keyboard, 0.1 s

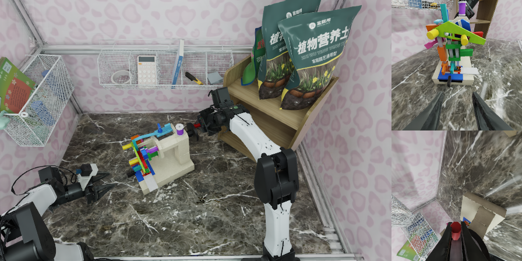R 5 692 609, -55 72 43, 37 67 -65, 16. L -329 749 391, 80 30 52, 54 1 -84, 49. Camera 879, -1 77 64, 100 1 0

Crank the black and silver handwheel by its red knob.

R> d2 f1 s3 x7
